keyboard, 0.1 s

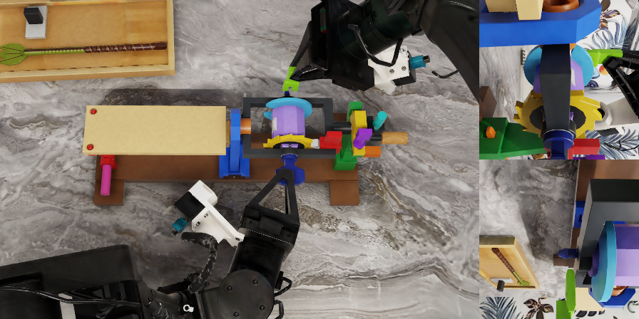R 90 661 375, -55 84 2, -1 2 -100, 7. L 73 723 256, 31 0 95, 4 -100 -1, 7. Camera 834, 2 93 36, 100 -3 0

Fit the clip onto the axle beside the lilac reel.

R> f3 s1 x7 L> d1 x7
